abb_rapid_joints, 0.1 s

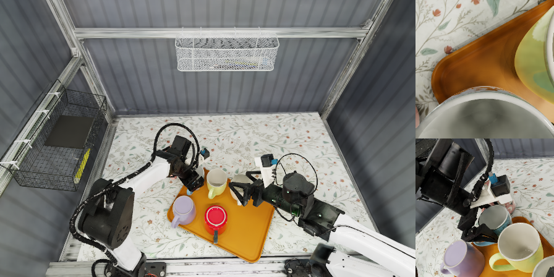R joints 46 51 34 2 -5 25, 225 -51 242, 60 75 -27, 62 -65 -44, 97. L joints -25 96 64 -34 13 27, 333 112 82, 25 -37 -89, -82 -57 0, 97. Camera -118 60 882, 63 -1 -78, -2 -100 -1
T_ROB_R: MoveAbsJ [45.5,51.4,33.8,2.3,-4.8,25.1], vmax, fine, tool0;
T_ROB_R: g_MoveTo 96.7;
T_ROB_L: MoveAbsJ [-24.8,96.0,64.0,-34.1,13.0,27.4], vmax, fine, tool0;
T_ROB_L: g_MoveTo 97.1;

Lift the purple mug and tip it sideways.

T_ROB_R: g_MoveTo 97.3;
T_ROB_L: MoveAbsJ [-24.1,93.2,65.2,-39.7,13.2,28.2], vmax, fine, tool0;
T_ROB_L: g_MoveTo 97.3;
